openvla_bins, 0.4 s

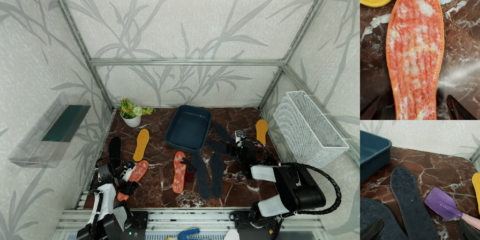R 331 127 929, 3 -43 90, 99 -13 -10, 94. L -272 339 849, 19 28 94, 91 30 -28, 79. Camera 889, 0 -64 -77

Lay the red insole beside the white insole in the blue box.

128 128 128 128 128 128 255 128 128 128 128 128 128 214
